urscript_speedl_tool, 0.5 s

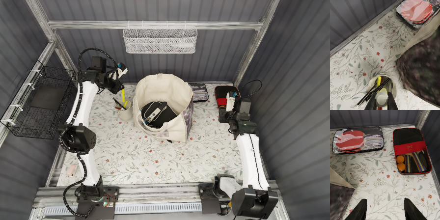R 311 716 493, 4 65 76, 100 0 -5, 49. L -228 698 638, 38 78 49, 77 3 -64, 11. Camera 970, 1 82 57, 100 -1 0

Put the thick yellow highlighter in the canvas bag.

speedl(in_tool([0.000, 0.001, 0.001, 0.00, 0.00, 0.00]), a=5) # right
rq_move(120) # right
speedl(in_tool([0.001, 0.000, 0.000, 0.00, 0.00, 0.00]), a=5) # left
rq_move(255) # left
